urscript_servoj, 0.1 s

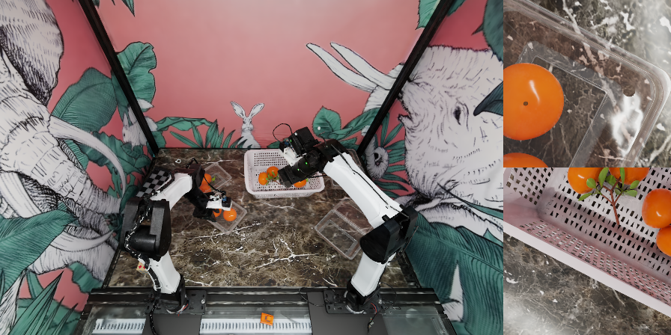R joints 30 104 110 -72 0 -1, 365 -94 247, 35 20 -91, 50 -87 0, 81. L joints -5 102 71 -64 26 93, 289 195 90, -11 -44 -89, -99 15 5, 39. Camera -122 61 882, 64 -1 -77, 0 -100 1
servoj([0.5243, 1.8165, 1.9201, -1.2550, -0.0002, -0.0114]) # right
rq_move(37) # right
servoj([-0.0913, 1.7738, 1.2444, -1.1091, 0.4536, 1.6180]) # left
rq_move(149) # left

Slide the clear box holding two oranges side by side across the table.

rq_move(39) # right
servoj([-0.0542, 1.7819, 1.2908, -1.1376, 0.5079, 1.6878]) # left
rq_move(146) # left
